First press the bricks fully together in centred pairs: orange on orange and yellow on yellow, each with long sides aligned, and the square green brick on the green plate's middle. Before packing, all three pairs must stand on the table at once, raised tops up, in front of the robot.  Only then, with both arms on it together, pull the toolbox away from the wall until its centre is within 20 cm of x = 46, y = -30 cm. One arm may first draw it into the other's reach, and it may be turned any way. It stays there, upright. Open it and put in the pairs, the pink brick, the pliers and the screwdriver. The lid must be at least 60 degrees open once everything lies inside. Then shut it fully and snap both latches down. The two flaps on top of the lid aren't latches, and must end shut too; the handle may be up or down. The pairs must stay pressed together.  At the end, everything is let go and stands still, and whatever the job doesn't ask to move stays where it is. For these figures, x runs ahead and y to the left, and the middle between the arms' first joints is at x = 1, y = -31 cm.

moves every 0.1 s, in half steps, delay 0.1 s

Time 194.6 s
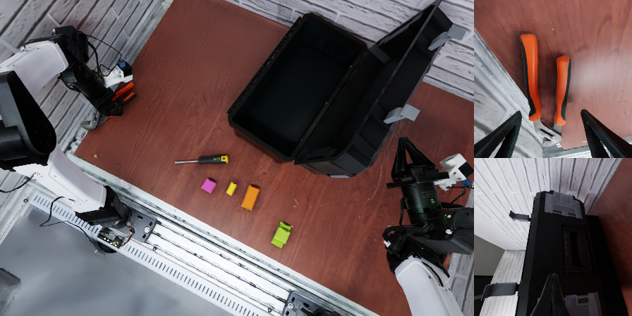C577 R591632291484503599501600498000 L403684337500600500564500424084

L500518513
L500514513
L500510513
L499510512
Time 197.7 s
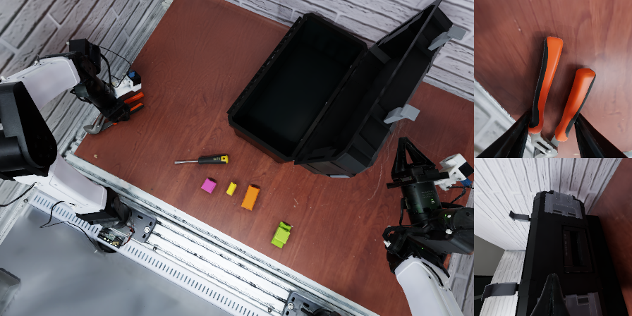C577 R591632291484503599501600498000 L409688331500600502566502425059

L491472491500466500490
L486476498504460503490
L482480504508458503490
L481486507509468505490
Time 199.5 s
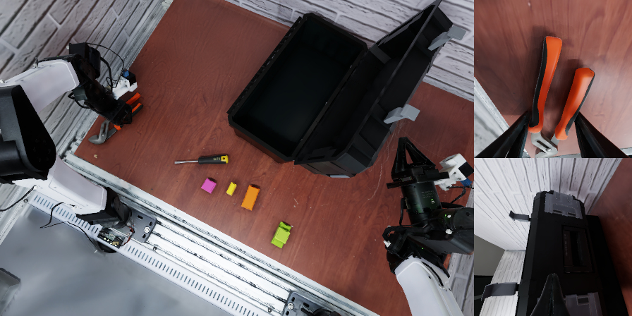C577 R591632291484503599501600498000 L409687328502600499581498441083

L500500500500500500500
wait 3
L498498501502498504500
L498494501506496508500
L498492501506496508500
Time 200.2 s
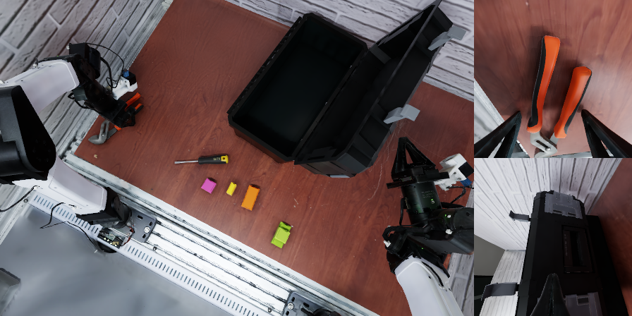C577 R591632291484503599501600498000 L410687328502600500581498442085

L496488502504496507500
L485478510510498502500
L476468519518500496500
L478446518530502488500
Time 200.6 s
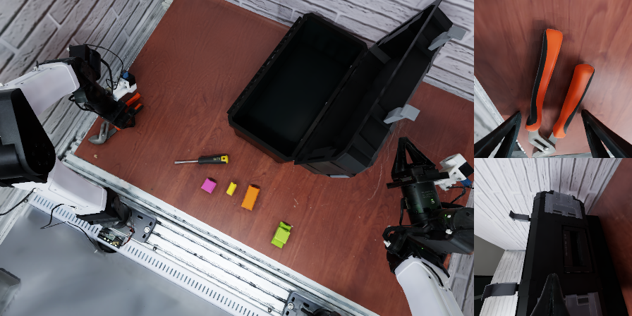C577 R591632291484503599501600498000 L409687327501600501583500444085

L481426516542502481500
L491418513548504476500
L499420512550506475500
L502434508550508475500
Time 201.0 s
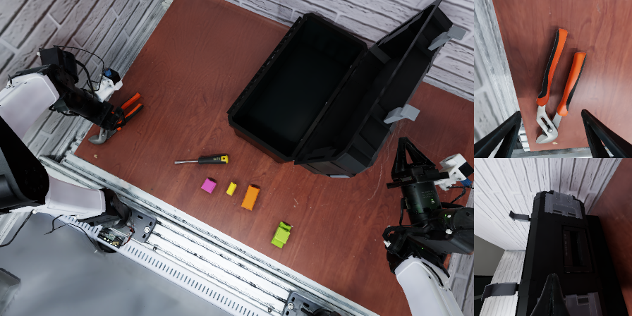C577 R591632291484503599501600498000 L405677325510598518585501447085

L503442505550510475500
L501450506552510474500
L499452512555510475500
L496458515557510476494
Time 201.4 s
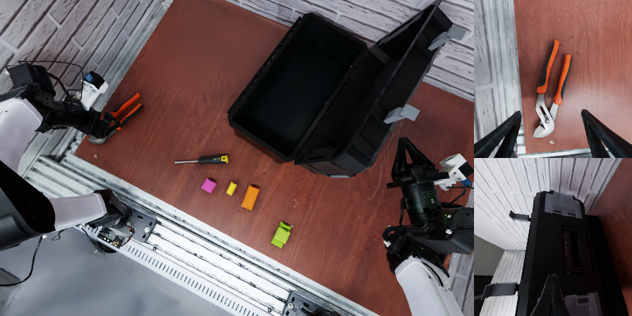C577 R591632291484503599501600498000 L404672321523590537586499449085

L495458521558512478494
L494458523560512477492
L493456526561512479495
L497468526554512487500
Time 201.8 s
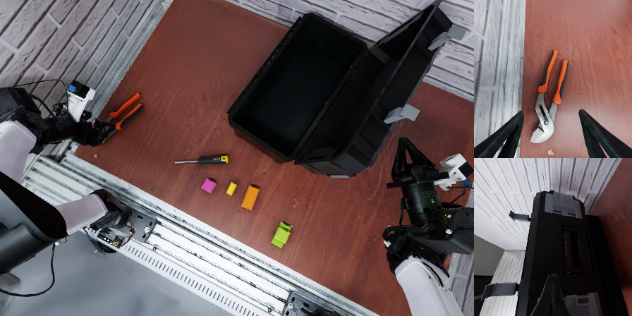C577 R591632291484503599501600498000 L403670319534577554587497450075

L500478527544512494500
L498482528536512500500
L493486526530508503500
L489490523526506503500
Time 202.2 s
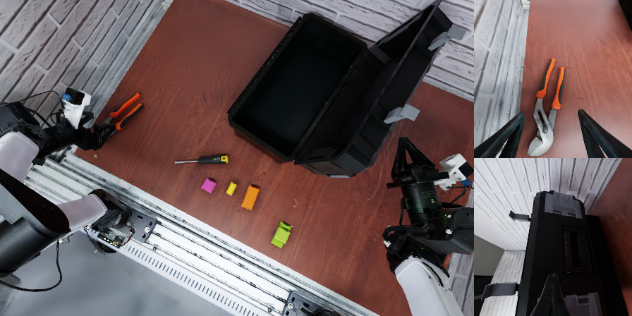C577 R591632291484503599501600498000 L403671319539568562585499448075

L492496520523506502500
L489498519521506501500
L489492519519504502500
L489488519518504505500
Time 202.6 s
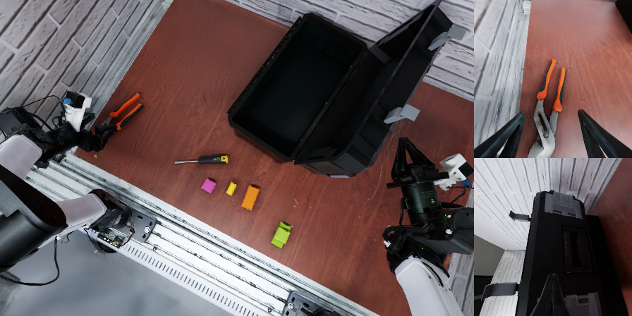C577 R591632291484503599501600498000 L403673319540565564585498448075

L491482518516504505500
L493482517516504505500
L493482517513504505500
L492482515513504505500
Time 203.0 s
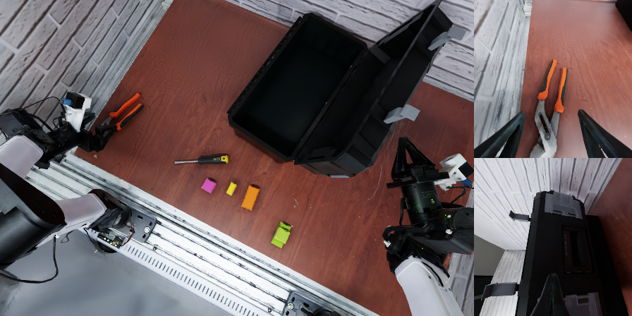C577 R591632291484503599501600498000 L403673320540564566585500448075

L493484512511504504500
L494486510508502503500
L495488509505502502500
L495492507
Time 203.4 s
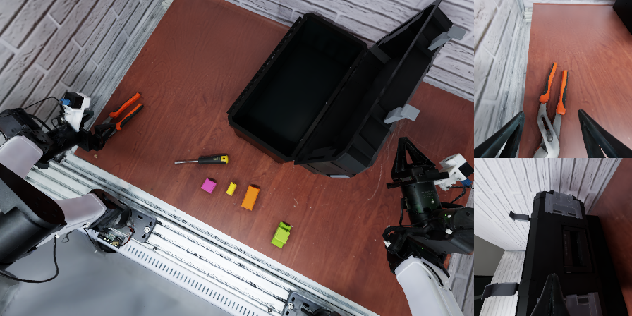C577 R591632291484503599501600498000 L403672321541562567584503446075

L495494507
L497496504
hold
hold
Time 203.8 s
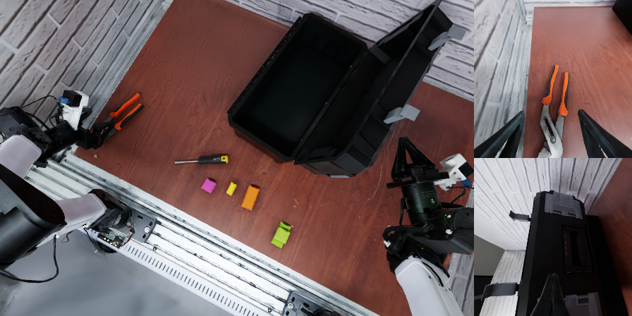C577 R591632291484503599501600498000 L402671322541561568584504446075

hold
L502484499492502506500
L502468499485504510500
L513454498474506520500
L526454494464510527500
L546482489453510528500
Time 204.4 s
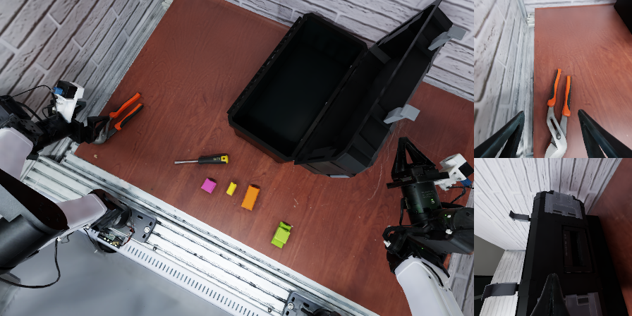C577 R591632291484503599501600498000 L403662325538567564581510442075

L549510487447506528500
L538532486444502530500
L518538491444500532500
L497534495446498536505
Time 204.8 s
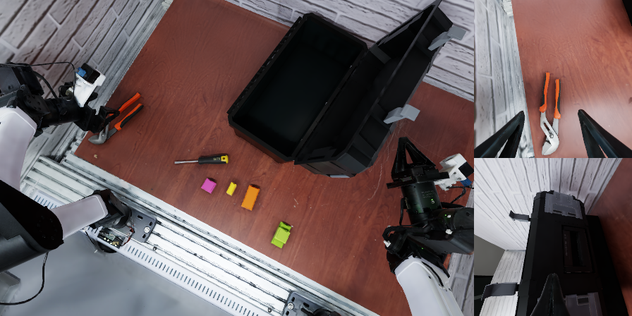C577 R591632291484503599501600498000 L412662327534583545573507432075

L490526494450500538505
L489528492450502538508
L486532489452502537505
L484532481461500530500
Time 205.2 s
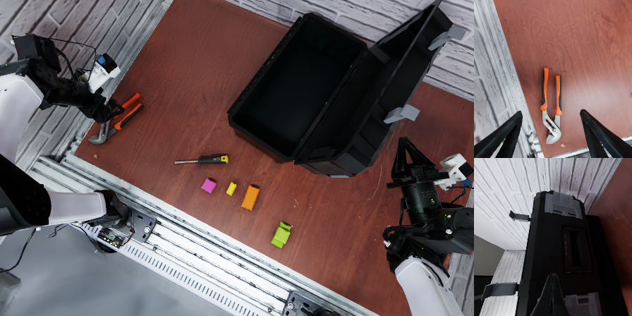C577 R591632291484503599501600498000 L413665331521594526569504428084

L481530476473498522500
L481524476483496515500
L483524484487496511500
L485526487489498510500
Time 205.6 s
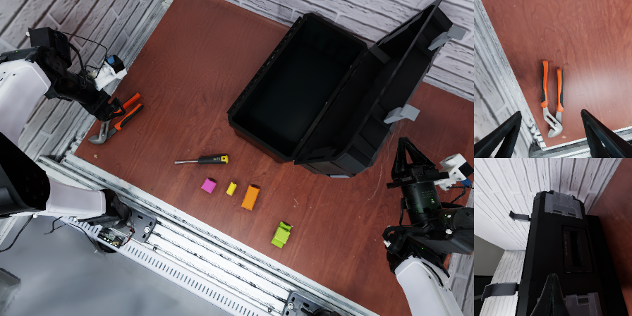C577 R591632291484503599501600498000 L411668330515597518569503427084

L488528488489498510500
L487528491491498509500
L488524490493500508500
L490520489493500508500
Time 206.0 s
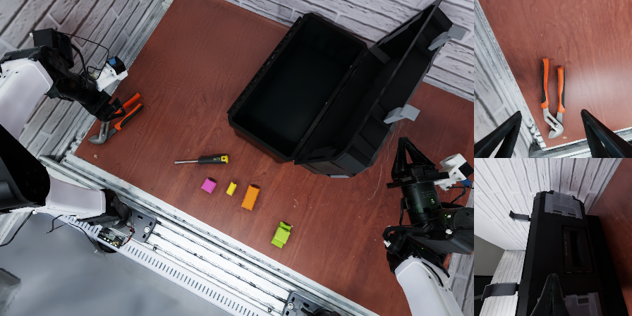C577 R591632291484503599501600498000 L411670331514598517569502427084

L491518487493500508500
L493516486492498506500
L493516486492498506500
L493516486492500506500
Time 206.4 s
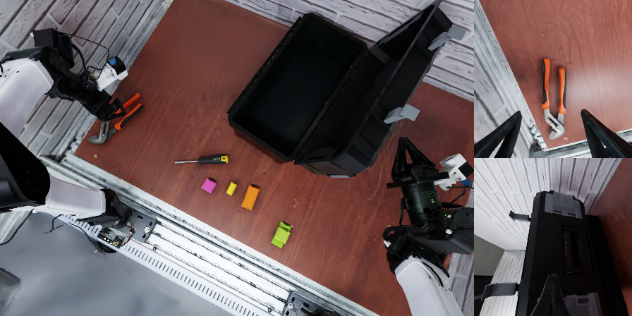C577 R591632291484503599501600498000 L410670331514598517569503427084

L495514485494500505500
L496512488495500503500
L499506494
hold
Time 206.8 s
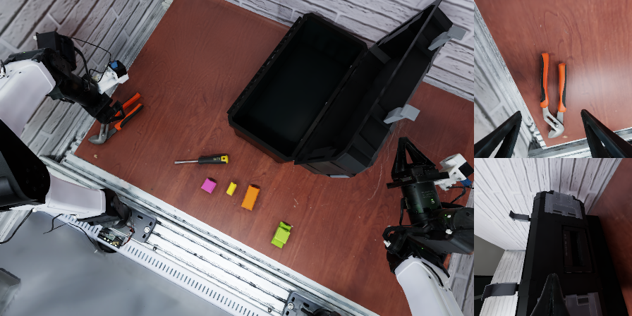C577 R591632291484503599501600498000 L410672329512598514569502428084

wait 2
L502478499506500495500
L502458499513500489500
L497444495522498480500
L493430490530498474500
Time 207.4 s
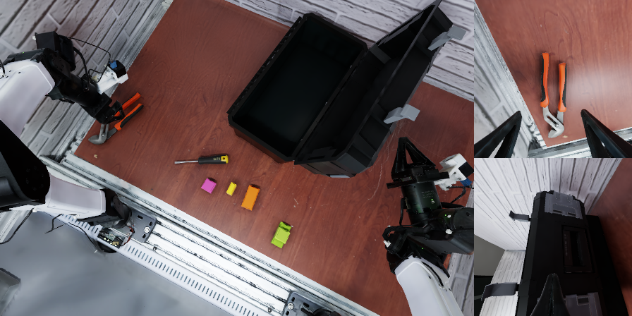C577 R591632291484503599501600498000 L409670329514598517570503428084

L491450482534500470500
L495476476534504465500
L500492478533506463493
L501486493539506465493
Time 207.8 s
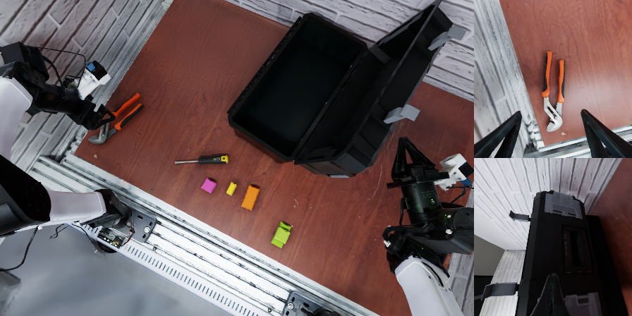C577 R591632291484503599501600498000 L405667323526592528573500432082

L506484508539508474493
L510488515532508484500
L511494517526508489500
L508496516521506492500
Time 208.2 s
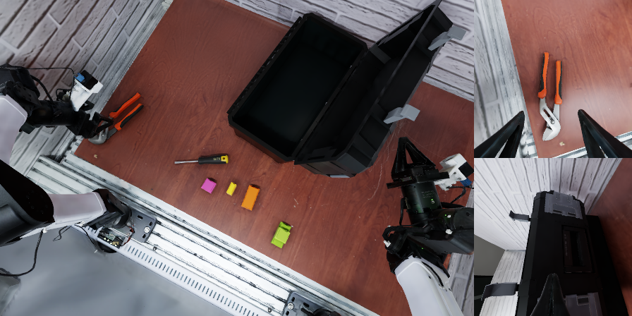C577 R591632291484503599501600498000 L405668322535586537572500431075

L503498514519504493500
L502500513517502494500
L503504510514502493500
L502502508513502494500
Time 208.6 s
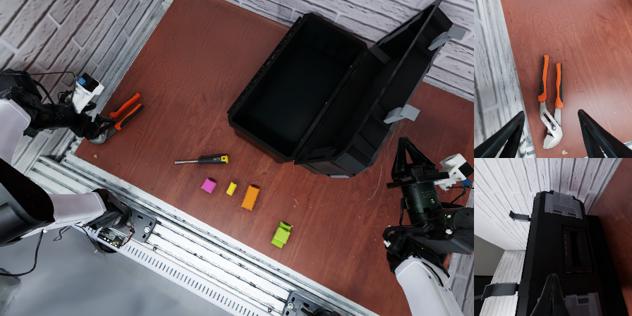C577 R591632291484503599501600498000 L405670323537584541572502431075

L501496511511502495500
L501492511511502495500
L502492508509502496500
L503492505508502494500
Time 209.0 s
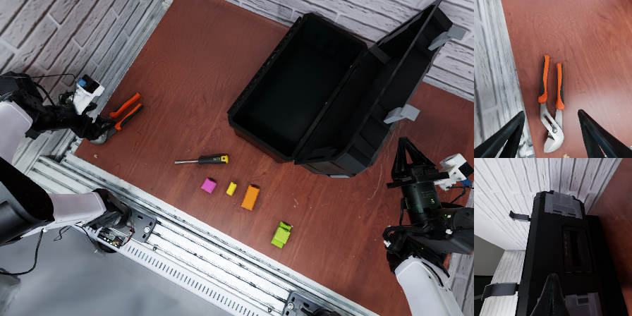C577 R591632291484503599501600498000 L405670323537583542572503430075

L503492505506502495500
L504494504504502496500
L504496503
L503498501
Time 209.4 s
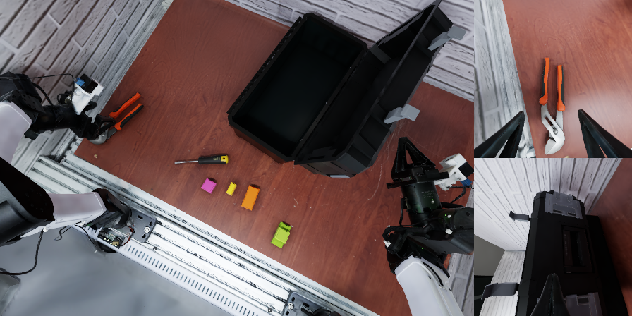C577 R591632291484503599501600498000 L405670324539581544571503430075

hold
hold
hold
L500478500494498505500
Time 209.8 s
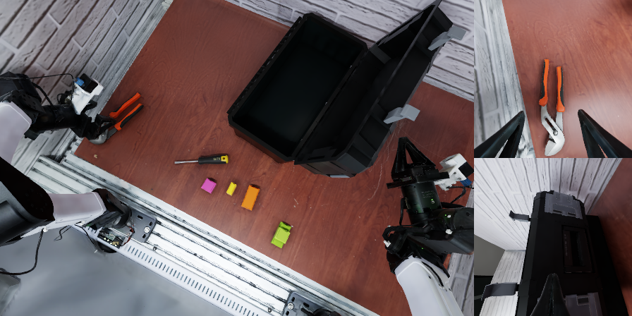C577 R591632291484503599501600498000 L405669324540581544571503430075

L500454500488500512500
L511452508478500522500
L520460513470500530500
L528488506464498536500
L520510499458492537500
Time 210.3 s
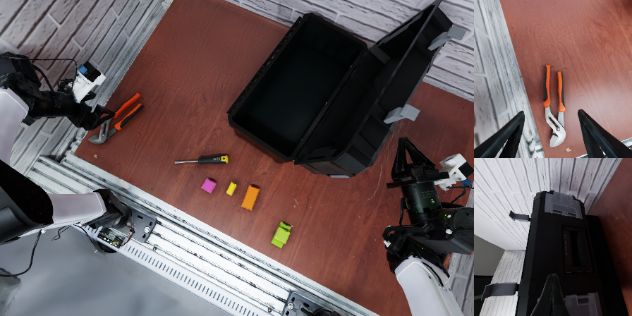C577 R591632291484503599501600498000 L410663328533587536567505426075

L505528497456490537508
L491530500459488538508
L484518499471488532505
L479512497483490524500
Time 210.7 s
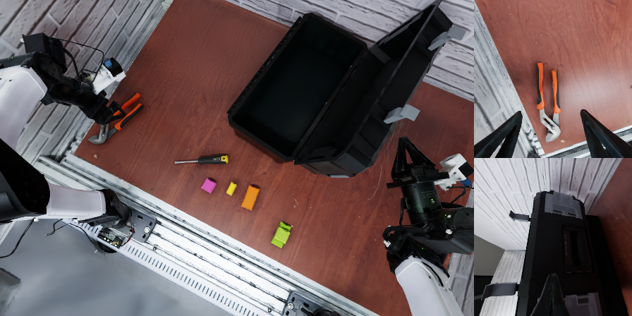C577 R591632291484503599501600498000 L413668329520596518567500426082

L478508495491492518500
L481510498494494514500
L483512502495496512500
L486516503495496509500
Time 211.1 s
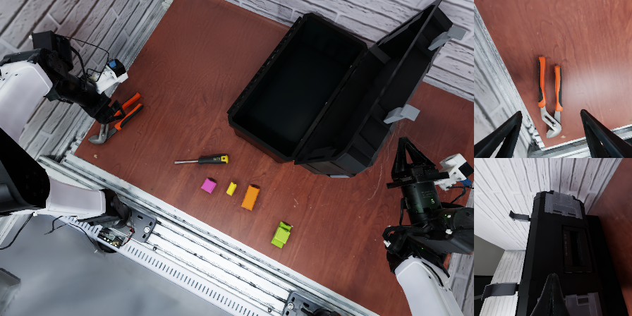C577 R591632291484503599501600498000 L411670329516598515568501427082

L486516503495496509500
L488510504497498508500
L489506501497498508500
L490502498497498508500
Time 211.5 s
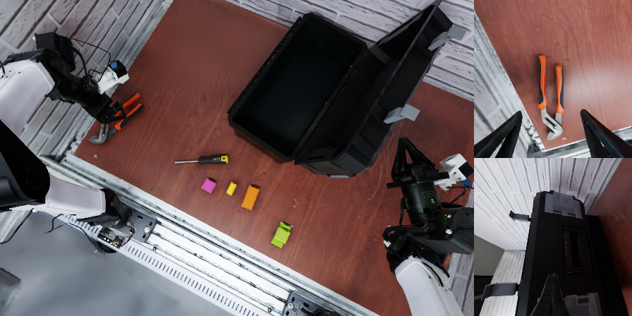C577 R591632291484503599501600498000 L411672329515598514568500427082

L490502498498498510500
L490502498497498508500
L493500499499498507500
L496500500
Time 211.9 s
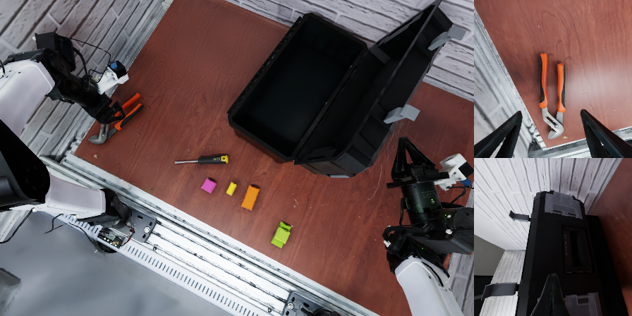C577 R591632291484503599501600498000 L410672329513598514568501427082

hold
hold
hold
hold
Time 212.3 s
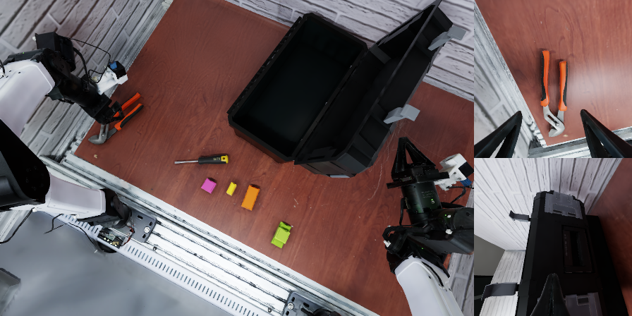C577 R591632291484503599501600498000 L409672329511598513569502428082

hold
L502480499506500495500
L502458499512500488500
L499444494522500480500
L493432490530500474500
L488452481534502470500
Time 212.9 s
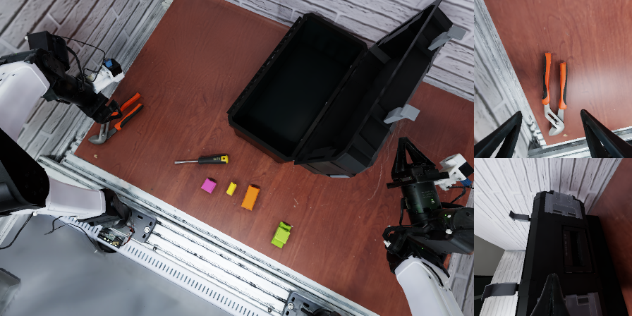C577 R591632291484503599501600498000 L407667329515596522571504430082

L493480472532504466500
L501496475531508464494
L504490489539510465494
L507490505537510475494
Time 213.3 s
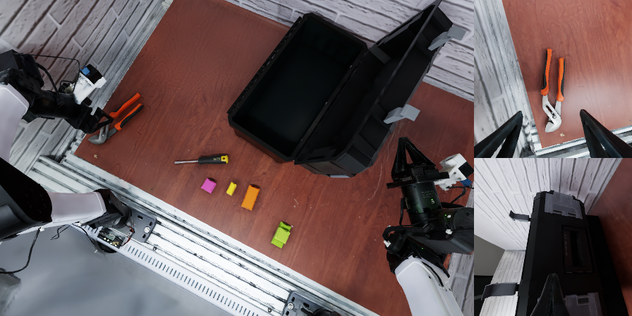C577 R591632291484503599501600498000 L404667323529590532574500433077

L510494511531510482500
L513498513523510488500
L509500513521508492500
L505502511517506494500
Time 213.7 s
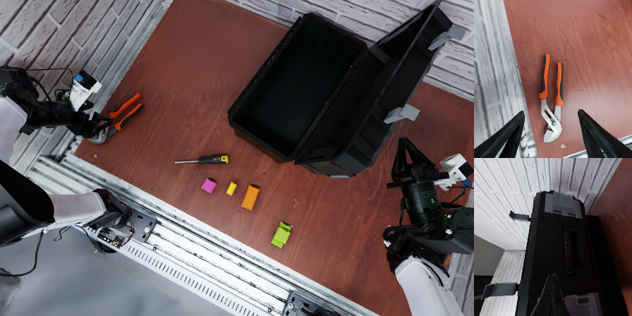C577 R591632291484503599501600498000 L404668323536585540573501432075

L504506507514506493500
L503508505513506494500
L503506505511504495500
L504504504508504494500
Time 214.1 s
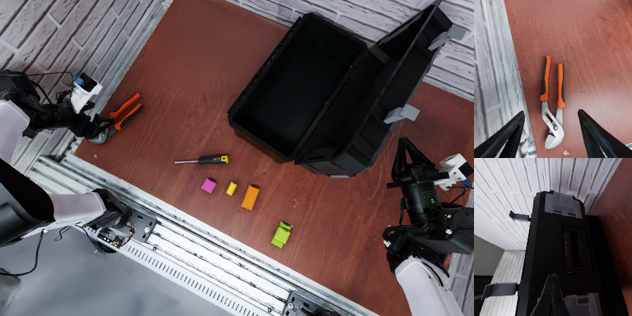C577 R591632291484503599501600498000 L404670323537583542572503431075

L504498504508504494500
L504496504508504494500
L504496503506504495500
L505496502506504495500
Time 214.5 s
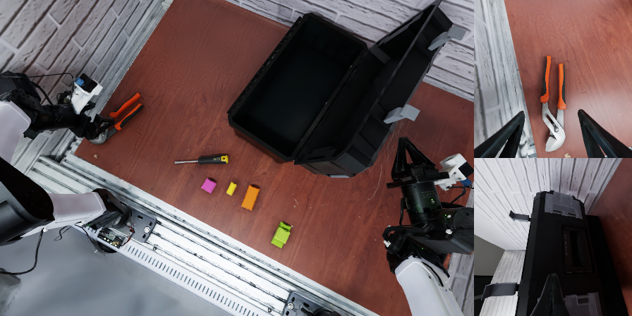C577 R591632291484503599501600498000 L404670324537582543572503431075

L504498500504502496500
L504498500
hold
hold
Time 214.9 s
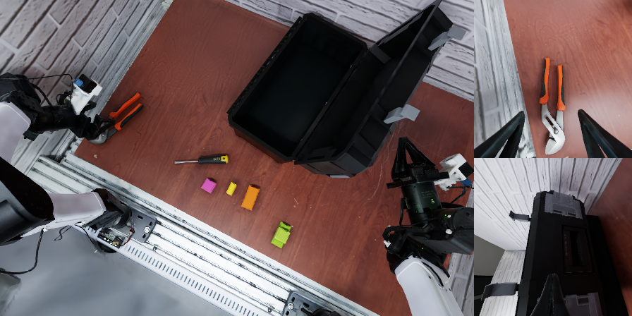C577 R591632291484503599501600498000 L405670324540580544572503430075

hold
hold
hold
L510526511500502500500
L520552522
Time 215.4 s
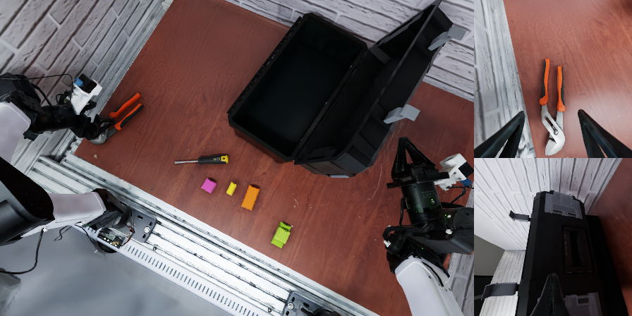C577 R591632291484503599501600498000 L405670324540580545571504430075

L520554522
L520552526499502503500
L512542530
L511544530
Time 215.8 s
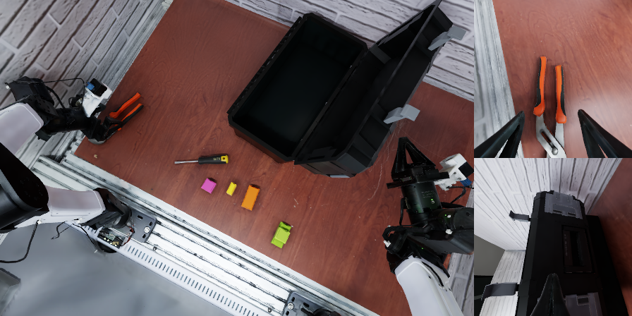C577 R591632291484503599501600498000 L408678326542580543570502428075

L510548524
L504542521
L501534520500496504500
L498522514500496504500
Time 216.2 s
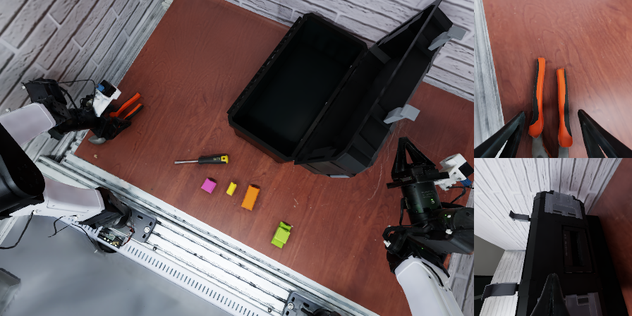C577 R591632291484503599501600498000 L410685328542580543570502428075

L498514510
L498508505498498505460
L501508502497498504460
L501508502497498504460
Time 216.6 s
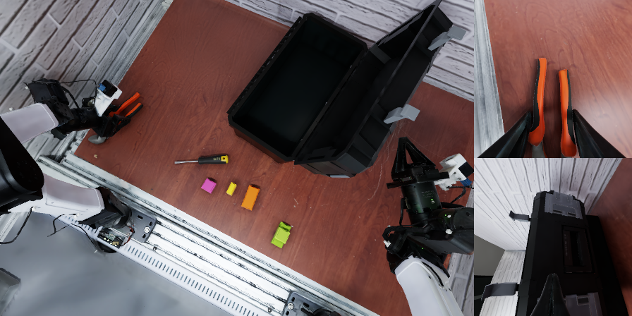C577 R591632291484503599501600498000 L410686329542579544570503429055

L499508503498498505460
L499508503498498505460
L499508503498498505460
L499494503
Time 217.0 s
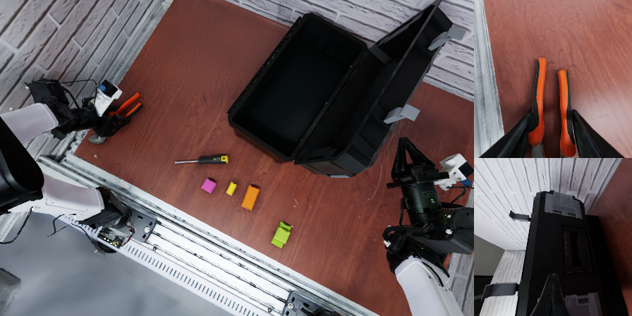C577 R591632291484503599501600498000 L410686329542579544570503429055

L499478503
L499456503
L499434503
L496422506
L496420511
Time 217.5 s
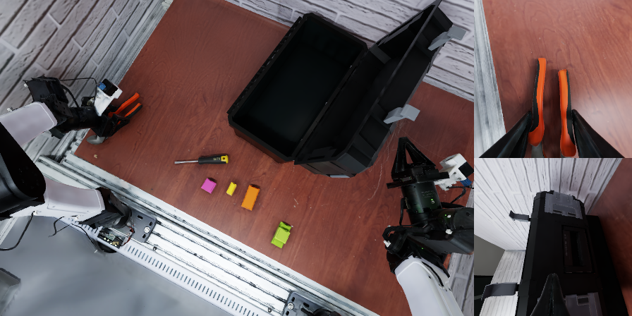C577 R591632291484503599501600498000 L410681329540581543571503429055

L499444507
L503464501
L501474502
L501474506
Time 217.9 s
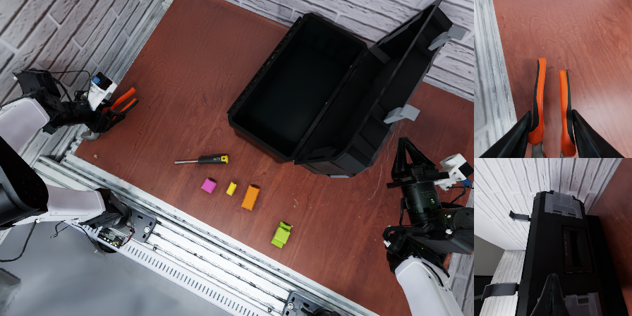C577 R591632291484503599501600498000 L410677329540581542571502429055

L498474510
L497472513507500501490
L497474513507500501490
L498482510
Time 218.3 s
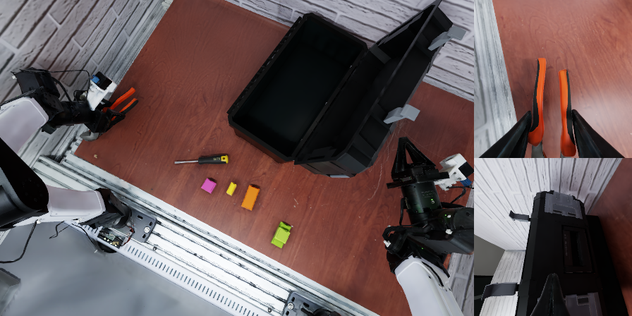C577 R591632291484503599501600498000 L410675329539581543571503429055

L502492504
hold
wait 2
L514476502
L526452503
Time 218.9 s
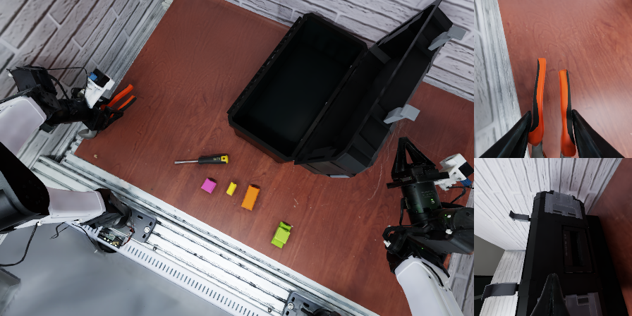C577 R591632291484503599501600498000 L410674330539581544571504430055

L551442508
L564444513504498498490
L574460510499494498490
L547482506495490498490
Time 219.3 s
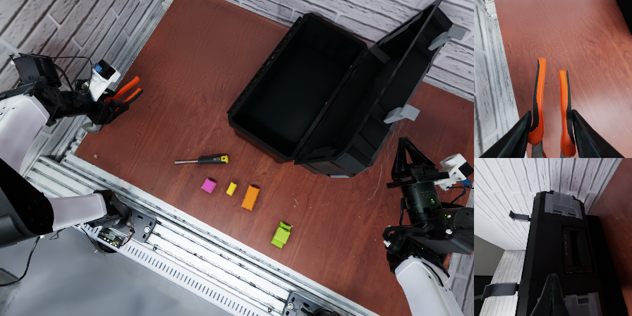C577 R591632291484503599501600498000 L421664331542579545568505427055

L545490509496488500490
L550490515498486501490
L563486523501486502490
L547486523505490502490
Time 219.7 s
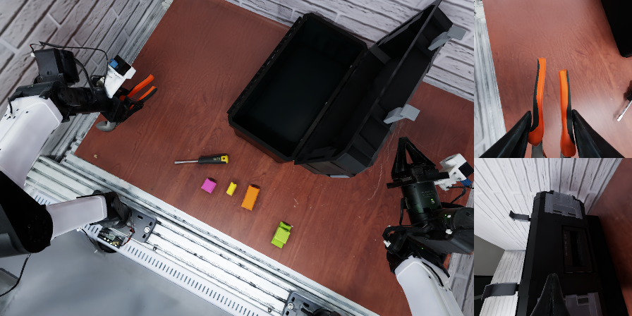C577 R591632291484503599501600498000 L433662331543580542569501427055

L543486528506486504490
L547484532508486503490
L563478538511486504490
L549476536513488503490
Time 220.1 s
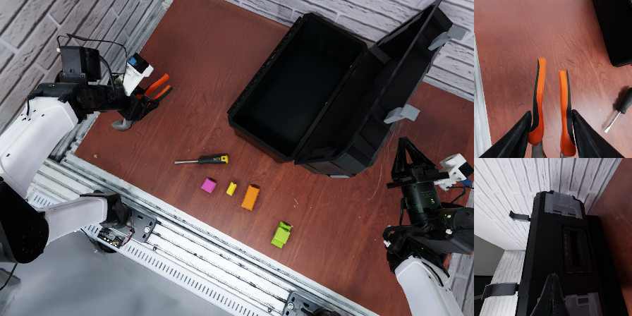C577 R591632291484503599501600498000 L444661331543581541569500428055

L546472544514486502490
L550472547513484503490
L566472548513486503490
L553480545512488501490
